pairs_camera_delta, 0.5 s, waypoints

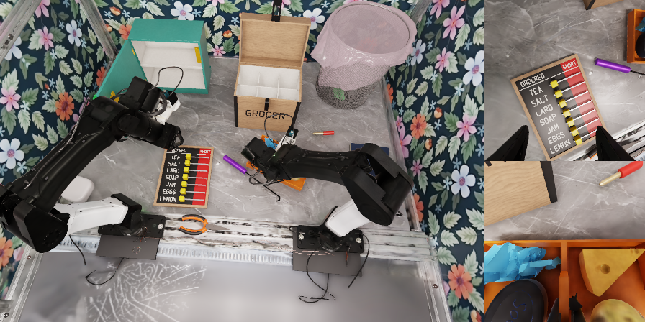R 133 -9 929, 26 -19 95, 89 42 -16, 7. L -205 -66 805, 29 14 95, 89 33 -32, 62. Camera 878, 0 -46 -89

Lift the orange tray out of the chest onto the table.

R: position x=+10 y=+4 z=+0 rotation rx=-0.5 ry=+2.6 rz=-1.2 grip=-7 | L: grip=-1
